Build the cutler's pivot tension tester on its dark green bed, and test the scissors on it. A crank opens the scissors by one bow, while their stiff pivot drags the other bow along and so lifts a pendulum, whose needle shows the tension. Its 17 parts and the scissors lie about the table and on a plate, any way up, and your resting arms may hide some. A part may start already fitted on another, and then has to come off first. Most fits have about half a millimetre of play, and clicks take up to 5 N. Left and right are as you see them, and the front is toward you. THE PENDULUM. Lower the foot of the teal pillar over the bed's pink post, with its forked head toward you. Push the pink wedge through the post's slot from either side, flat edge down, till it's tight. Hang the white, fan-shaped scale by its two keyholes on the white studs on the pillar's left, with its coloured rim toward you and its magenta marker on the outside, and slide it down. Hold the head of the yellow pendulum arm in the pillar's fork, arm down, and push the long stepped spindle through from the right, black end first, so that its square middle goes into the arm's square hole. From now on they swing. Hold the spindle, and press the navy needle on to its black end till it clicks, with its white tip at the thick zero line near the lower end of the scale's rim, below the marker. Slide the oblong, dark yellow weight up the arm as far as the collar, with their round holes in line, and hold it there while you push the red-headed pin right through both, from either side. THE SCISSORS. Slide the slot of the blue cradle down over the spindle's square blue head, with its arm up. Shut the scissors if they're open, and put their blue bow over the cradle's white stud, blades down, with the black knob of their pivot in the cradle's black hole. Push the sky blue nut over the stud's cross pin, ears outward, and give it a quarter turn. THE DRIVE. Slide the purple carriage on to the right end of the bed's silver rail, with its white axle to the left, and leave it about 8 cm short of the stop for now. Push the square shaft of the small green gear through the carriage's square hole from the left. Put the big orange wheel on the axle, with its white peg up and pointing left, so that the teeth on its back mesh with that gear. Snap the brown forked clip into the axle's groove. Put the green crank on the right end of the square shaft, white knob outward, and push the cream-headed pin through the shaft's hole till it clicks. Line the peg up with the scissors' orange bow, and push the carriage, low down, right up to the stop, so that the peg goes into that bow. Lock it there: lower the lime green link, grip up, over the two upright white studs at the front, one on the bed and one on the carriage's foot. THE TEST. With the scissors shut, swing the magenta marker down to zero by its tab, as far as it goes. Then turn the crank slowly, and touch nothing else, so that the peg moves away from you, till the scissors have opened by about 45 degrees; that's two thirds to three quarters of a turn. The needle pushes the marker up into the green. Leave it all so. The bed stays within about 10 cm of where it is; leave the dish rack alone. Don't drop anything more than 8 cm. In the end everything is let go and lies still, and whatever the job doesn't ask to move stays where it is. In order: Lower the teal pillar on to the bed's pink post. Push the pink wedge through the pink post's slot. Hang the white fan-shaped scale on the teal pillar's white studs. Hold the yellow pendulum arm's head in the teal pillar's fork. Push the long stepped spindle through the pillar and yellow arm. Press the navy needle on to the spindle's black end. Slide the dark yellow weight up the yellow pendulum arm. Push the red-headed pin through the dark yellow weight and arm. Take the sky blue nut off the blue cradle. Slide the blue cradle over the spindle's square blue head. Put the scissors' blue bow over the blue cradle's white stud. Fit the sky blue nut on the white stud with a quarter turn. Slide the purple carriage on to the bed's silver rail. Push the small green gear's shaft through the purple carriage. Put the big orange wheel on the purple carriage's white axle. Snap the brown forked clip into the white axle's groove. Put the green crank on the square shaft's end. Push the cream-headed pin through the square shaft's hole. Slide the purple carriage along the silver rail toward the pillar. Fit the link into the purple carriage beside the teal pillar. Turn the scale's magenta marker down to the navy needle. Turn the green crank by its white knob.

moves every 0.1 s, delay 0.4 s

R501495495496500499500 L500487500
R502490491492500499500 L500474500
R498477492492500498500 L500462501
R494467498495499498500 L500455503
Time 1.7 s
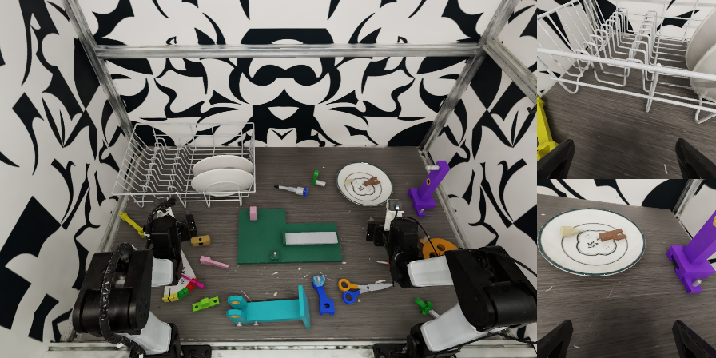C551 R598707380519545587598483487091 L429705381475542587596499528091

R474473498491492496500 L500474501
R456482495487486494500 L500495498495500500500
R438487489483479491495 L500508497494500500500
R432487485482477490495 L500507498496500500500
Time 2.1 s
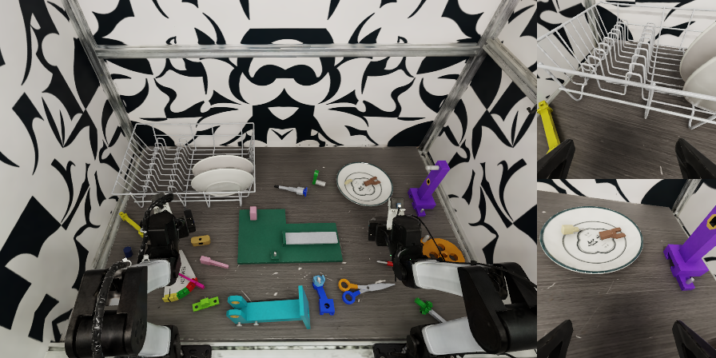C551 R598702378519548586598482488091 L429696381475539588596498528091

R430486477482475489495
R430485472483475489500
R433489463483474488500
R435492457482473488500 L500498501
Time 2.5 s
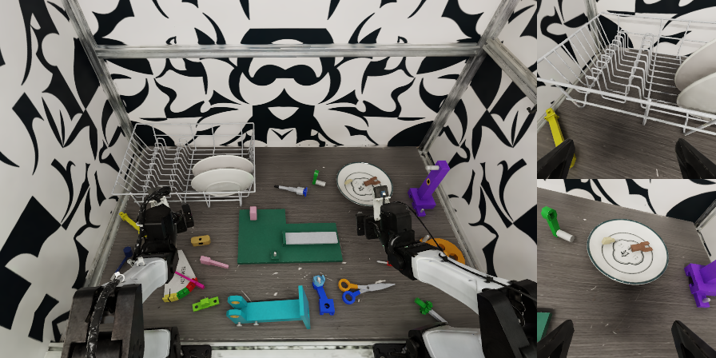C551 R578693378503556583597478511087 L429692380475541588596499528091

R438498450481472488500 L500498502
R440501445481471487500 L500497502
R446503441482471488494 L500497502
R451503441483471489494
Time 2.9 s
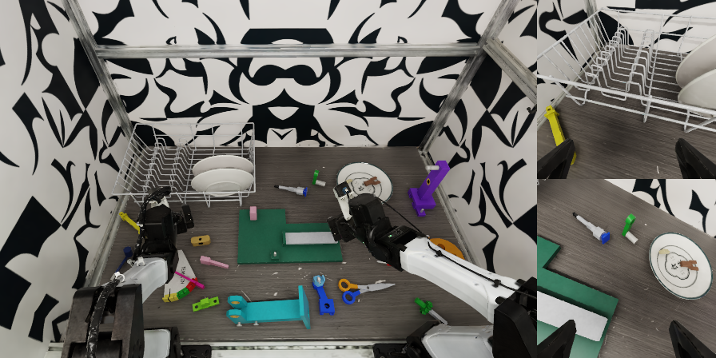C551 R556686372487565575589474538085 L429693380475542587596499528091

R461504445485474490495
R466504449486476491500
R472506450487478491500
R475507451488478491500
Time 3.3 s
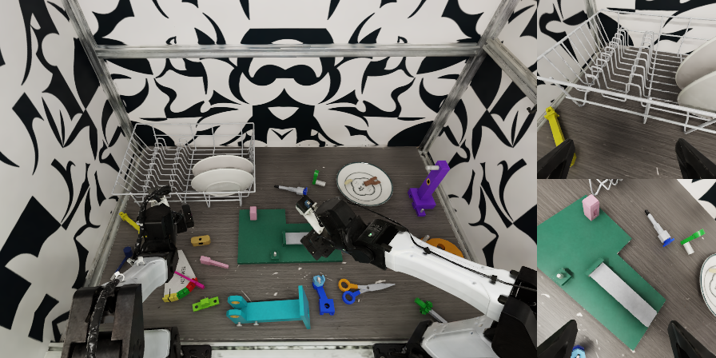C551 R531684354471579554566476571080 L429692380475542587596499528091

R478509449487476492500
R480510448487475492500
R482511446486474492500
R483513444486472492500
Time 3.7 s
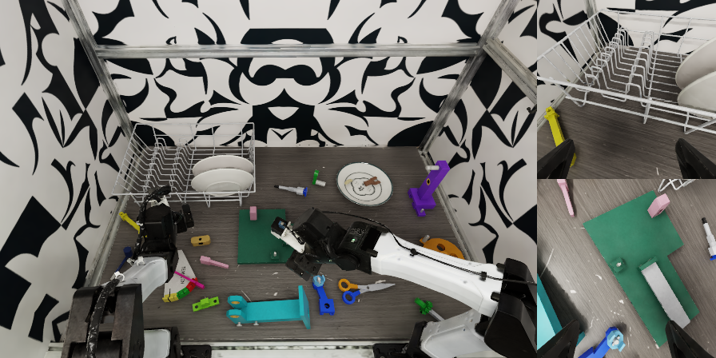C551 R520685339466586537546481587078 L429692380475542587596499528091

R486515450487474492500
R489516456489477492500
R494510472492485494500
R498504483495491496500
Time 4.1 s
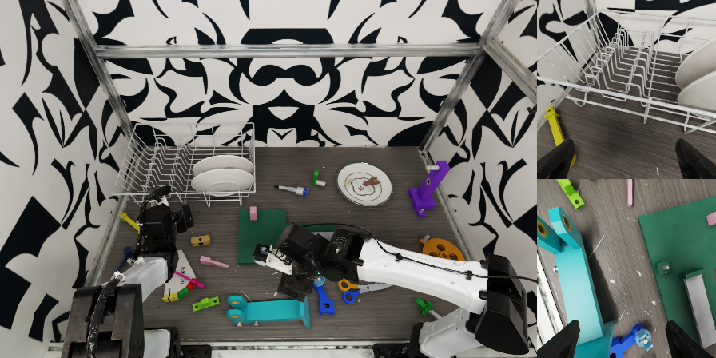C551 R514688326465592520524489596078 L429692380475542587596499528091

R501499492497495498500
R501497495498496499500
R501498495498497499500
R501498496499498499500
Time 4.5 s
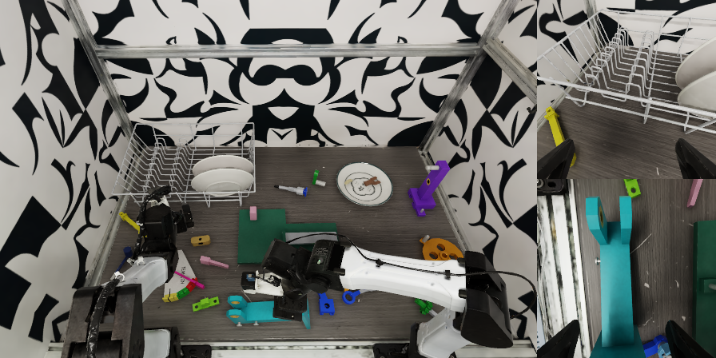C551 R510693314469595504505497600078 L429692380475542587596499528091

R501498497
R501499497
R500500498
hold
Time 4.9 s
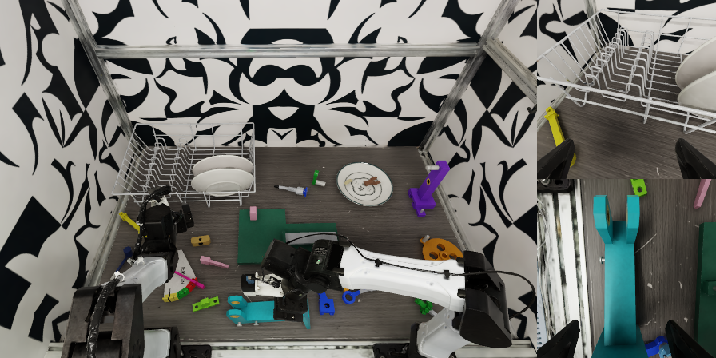C551 R510692313469595502502498600078 L429692380475542587596499528091

hold
hold
hold
R495507500499500501500
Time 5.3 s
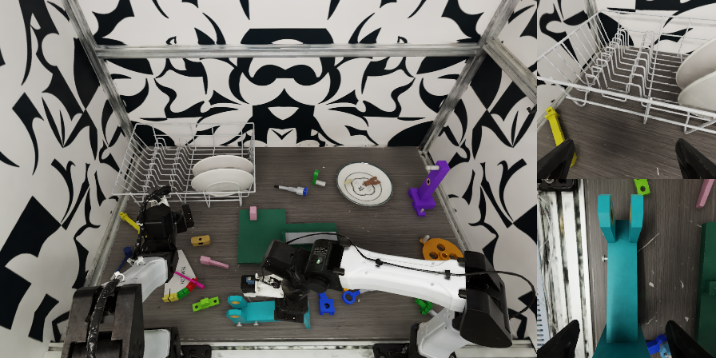C551 R510692313470595502501499600078 L428692380475542587596499528091

R490514501499500502500
R488521501
R489525502
R491528500
R492529500
R491529500
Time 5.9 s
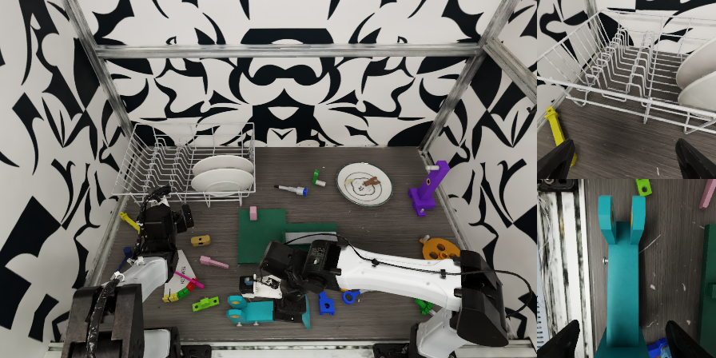C551 R509694313469595501501499600078 L428692380475542587596499528091

R491528501
R491528501
R491528501
R495529499500502501500
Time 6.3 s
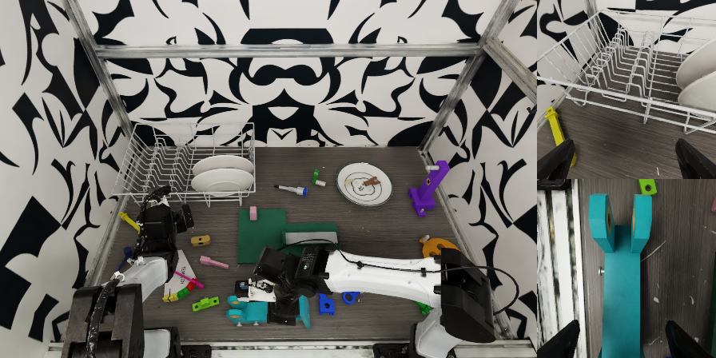C551 R506702313469595500500500600078 L428692380475542587596499528091

R498530498499502499500
R500522499
R500513500
R501507500
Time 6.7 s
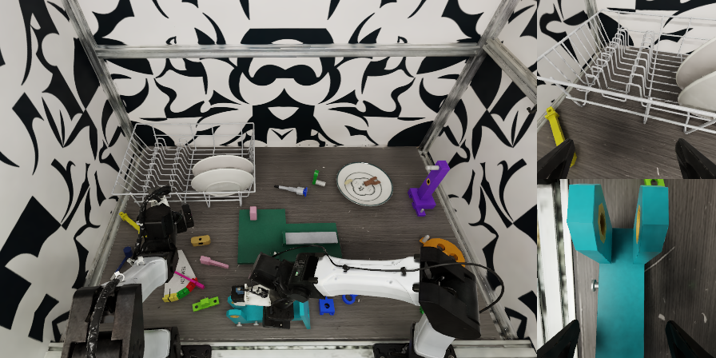C551 R503709313469595500499500600078 L428692380475542587596499528091

R503505500
R504505500
R504506499
R504504499
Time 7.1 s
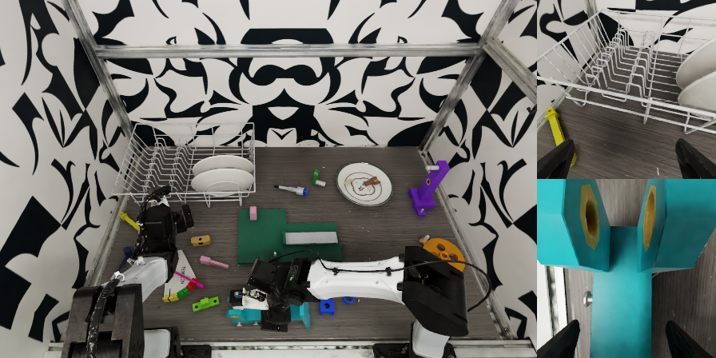C551 R502714313470595500499500600078 L428692380475542587596499528091

R502502500
hold
hold
hold
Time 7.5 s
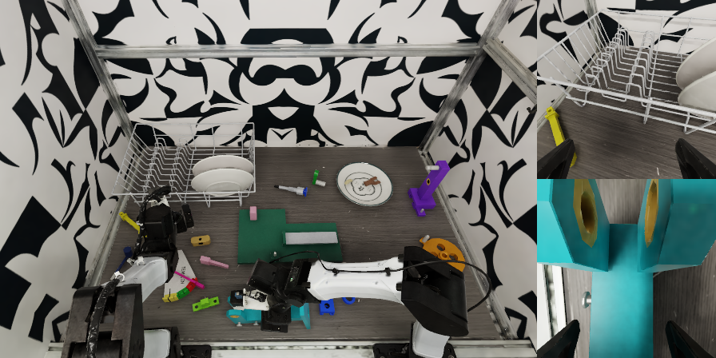C551 R503716312470595499500501600078 L428692380475542587596499528091

hold
hold
hold
hold
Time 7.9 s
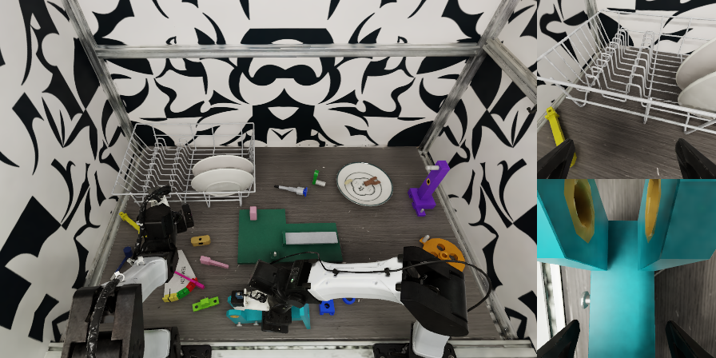C551 R503716312470595499501501600078 L428692380475541587596499528091

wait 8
R500499501501499500460
R500499501501499500460
R500499501501500500473
R500499500500500500487
R500499500500500500487
R500499500500500500487
hold
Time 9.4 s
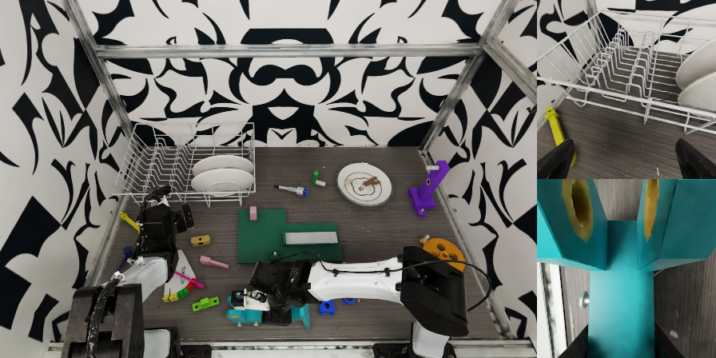C551 R503716312470595500501501600046 L428692381475541587596499528091

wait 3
R504489498499500498490
R509480497499500496490
R506467498499500497490
R501456500
R485448507503500508490
R472443514506499516490
R464445522510499525490
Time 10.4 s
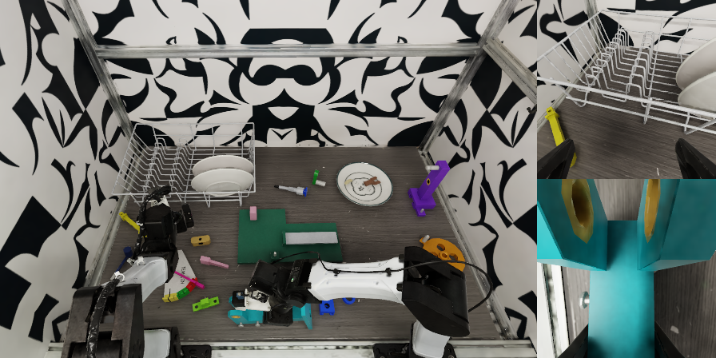C551 R505715312474596499501501600046 L428692381475541587596499528091

R460448527513499530490
R460452533515500533490 L508514477485494487500
R461455536516501534490 L516528455471488474500
R462455536517501533490 L529518439464484463500
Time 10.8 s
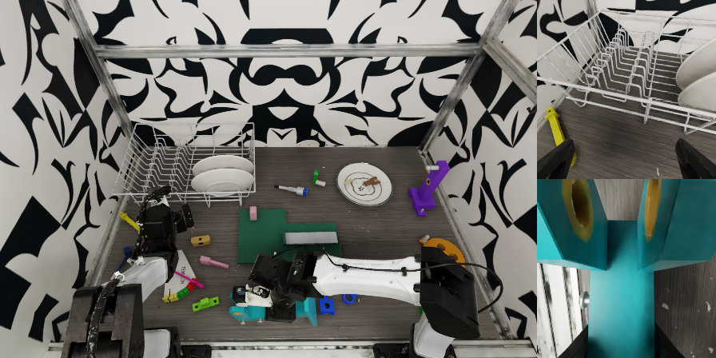C551 R505706312473596500501500600046 L428692381475541587596499528091

R460452536517501535490 L536509429462481457500
R464454534516501532490 L543503426460481454500
R468456532514501530490 L546501424459482453500
R471458525512501525490 L548499424458483452495
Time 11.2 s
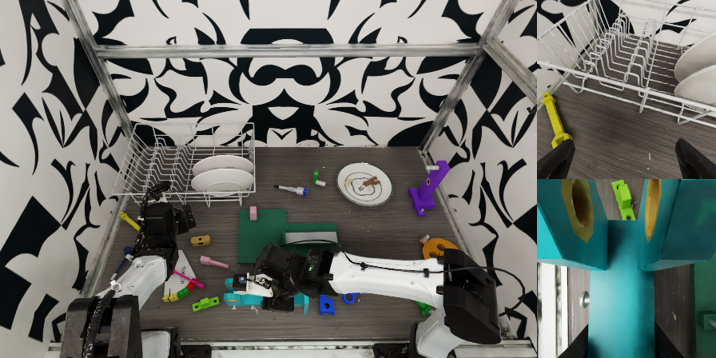C551 R500699318455589509502491600046 L431692377477553582594490533091

R473459518510500521490 L549496424459484452495
R473458514509499519490 L550492425459485451495
R474458513508499518490 L551488427459485451500
R476460512507499518490 L550485429459485451500
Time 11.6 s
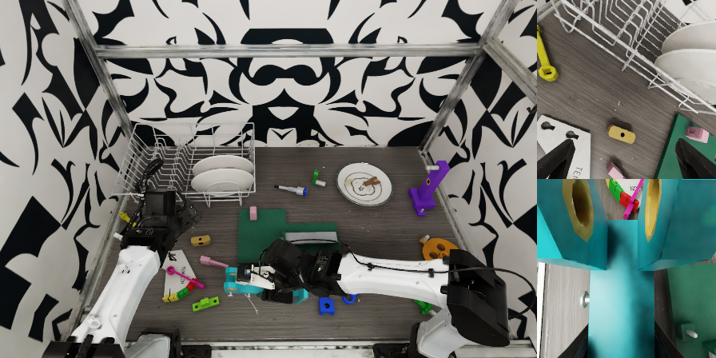C551 R498698326442580518506482598046 L444683363498580560575461554089

R476460512507499517490 L549481431460485451500
R477462511506500516490 L546480435461485453500
R479468509505500514490 L544477439463486454500
R482476507504499511490 L535480448470488463500
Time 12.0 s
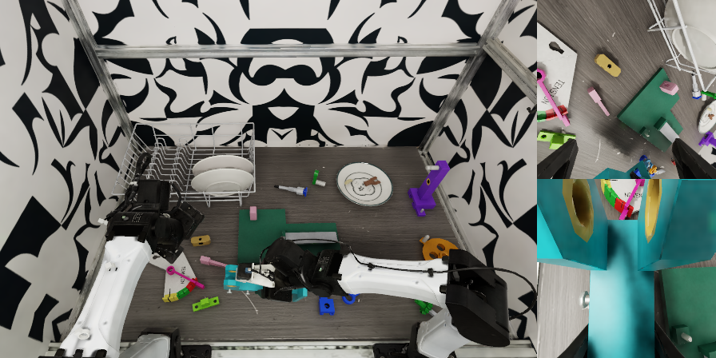C551 R497697326441578519506481598046 L457676348530588537547453574085

R485481506503500509490 L527484457477490471500
R488485505503500507490 L519491466482494480500
R492490504502500505490 L514497474485496486500
R496495502 L510500480487498490500
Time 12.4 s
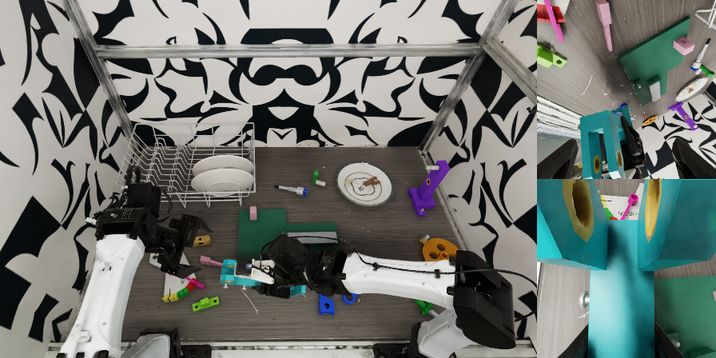C551 R495692328435573521507478597046 L466672336557580521522461589085

L508502482489498492500
L507503482489498493500
L506503483489498494500
L505501485491499495500
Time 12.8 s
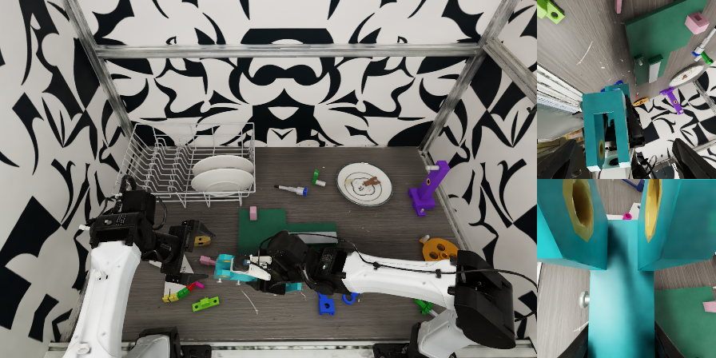C551 R491688329430567523508476597046 L470668331568571518511466593085

L504499489494499497500
L502500493496500498500
L501500496
hold
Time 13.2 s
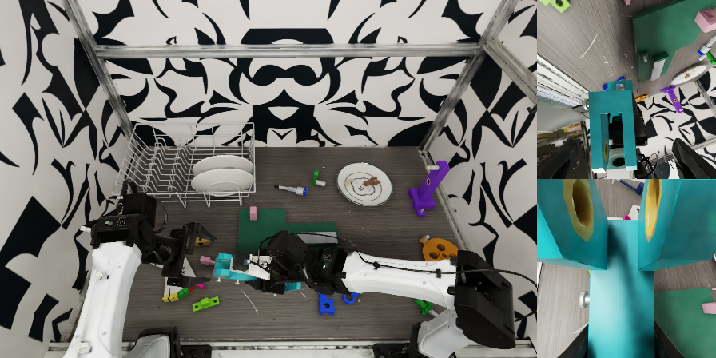C551 R491688329429567523508476597046 L471669329570570515509471595085

hold
hold
hold
hold
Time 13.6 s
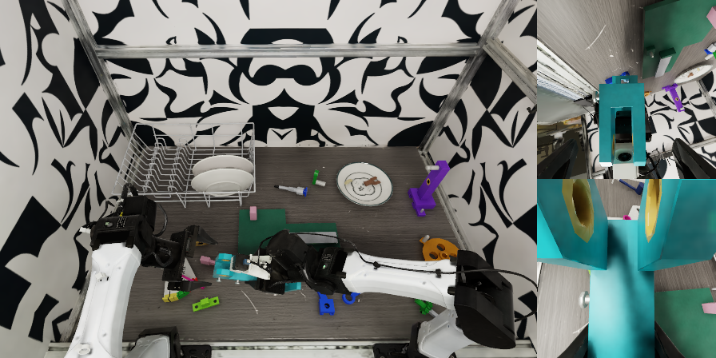C551 R491688329429567523508476597046 L472668327572569512508475596085

hold
hold
hold
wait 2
L501504501501500502500
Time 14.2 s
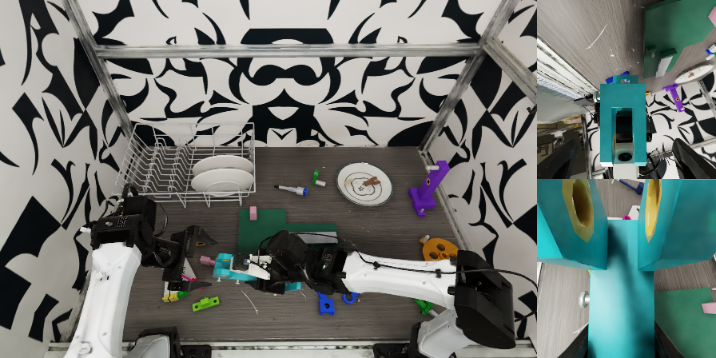C551 R491688329429567523508476597046 L472669327572569512508475597085

L503507500500499503500
L503506501501499503500
L502503501501499503500
L503504504502498502500
L506507506501498502500
L508510505
L509510506502498502500
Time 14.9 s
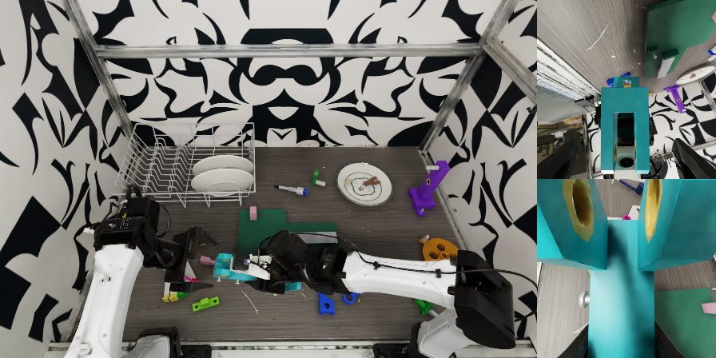C551 R491688329429567523508476597046 L473670327571569512508475597085

L508510507502498502500
L508509507503498502500
L508509505502498502500
L509510502501499502500
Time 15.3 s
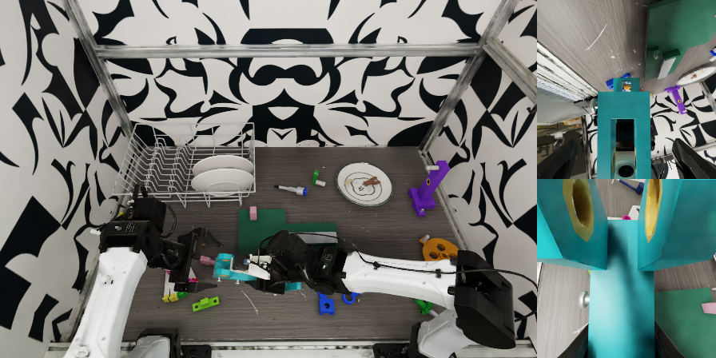C551 R491688329429567523508476597046 L475672327572569511508476597085

L506506502
L503503503
L500500505503498501500
L499501504502499501500
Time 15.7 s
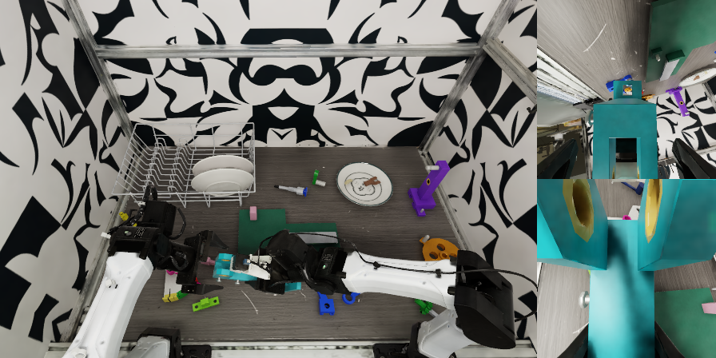C551 R491688329429567523508476597046 L478675327571569510509476597085

L499501502
L500500502
hold
hold
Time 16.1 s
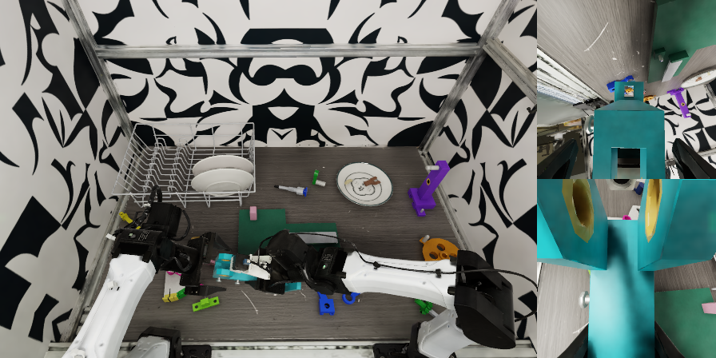C551 R491688329429567523508476597046 L479677327571569510509477597085

L500500501501500501460
L500500500501500501460
L500500500500500501466
L500500499500500500486
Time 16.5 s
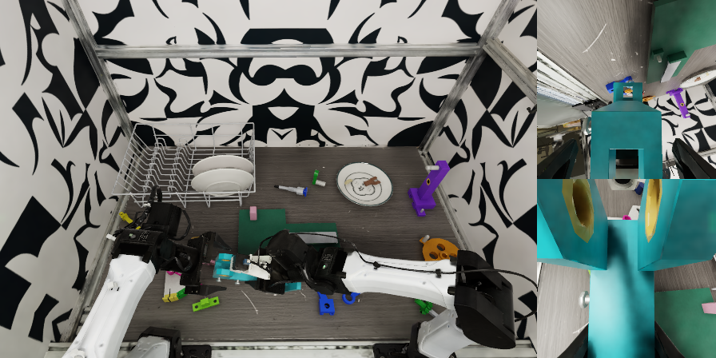C551 R491688329429567523508476597046 L479677327571570511509476597085

L500500499500500500487
L500500499500500500487
hold
hold
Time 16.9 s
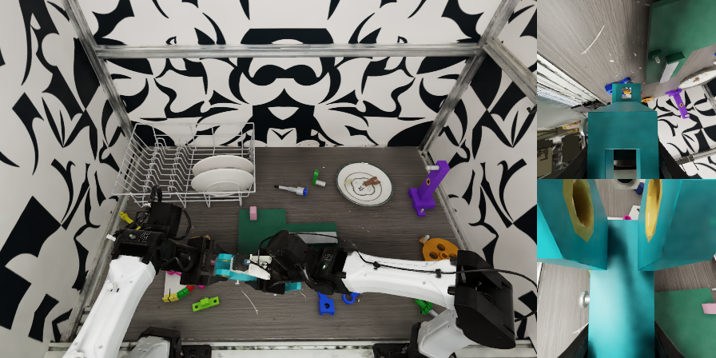C551 R491688329429567523508476597046 L479677328570570512509475597046

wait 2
R501501500500501499519
R501501500500501499519
R501502500500500499515
R504511499498501496500 L506490501502501495490
R505516498497500494500 L509487502502502492490
R505516498497500494500 L509486503503502492490
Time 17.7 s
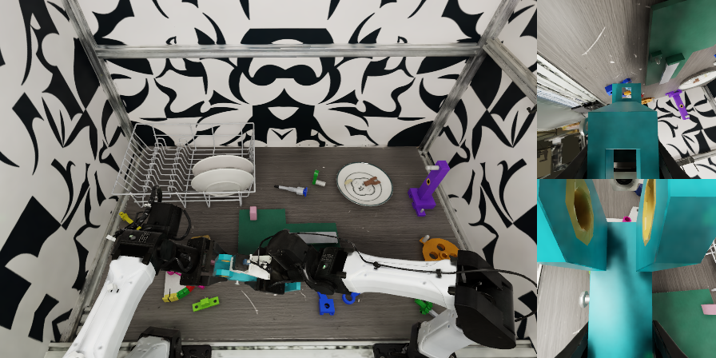C551 R490686329428566523508475597056 L478678327568572512508476597046

R505516497497500494500 L509486503503502492490
R504515498497500494500 L509487503503502492490
R503513498498500495500 L508487503503502493490
R502509499498500497500 L507489503503502494490
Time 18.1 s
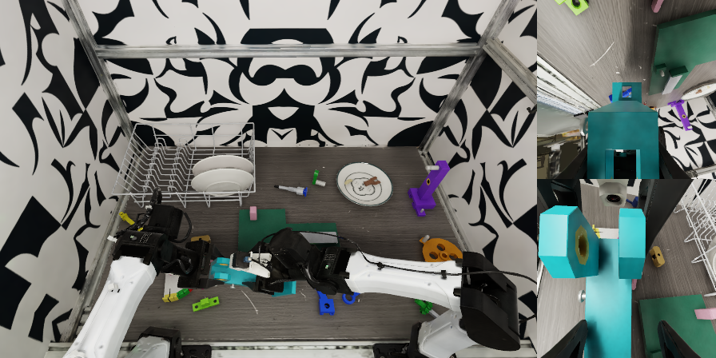C551 R490684329426563524509474596064 L477680327565575511508479597046

R502509499499500497500 L507489503502501494490
R502509499 L507489502502501494490
R502509499 L507489502502501494490
R503509498 L506490502501501495490
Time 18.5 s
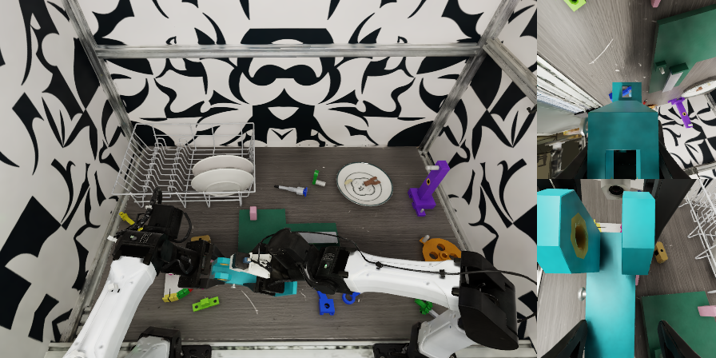C551 R490685329428565523509475597064 L477680326566574511509478597046

R503508498 L506491502501501495490
R503509498 L506492501501501495490
R503509497499499497500 L506493499501501495490
R504509497499499497500 L506494499500501495490
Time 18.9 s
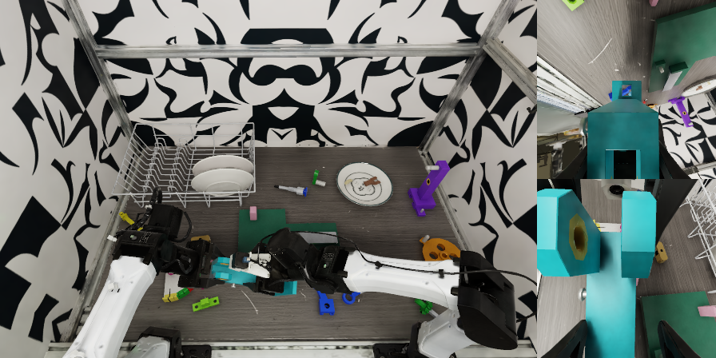C551 R490685329428565523509475597064 L477679327566574511510477597046

R504509497499499497500 L506494499500501495490
R515502492498499496500 L499496503504506504490
R526495488497498495500 L492498507507511514490
R536487485497498494500 L490493514510515518490
R536468487 L487500513509517524490
R538462484499496501500 L482503518510516528490
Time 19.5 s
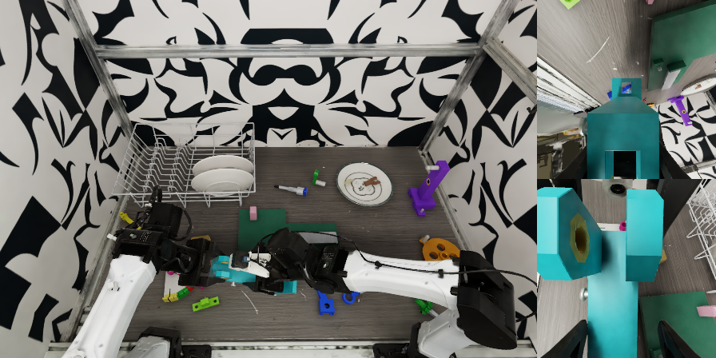C551 R490685330428565524509475596064 L477678327566574511510476597046

R540463484498494501500 L478504521512515531490
R547462483497493501500 L476504524513515533490
R554462482497492500500 L475505525513514534490
R560455485499493502500 L476505523512515534490
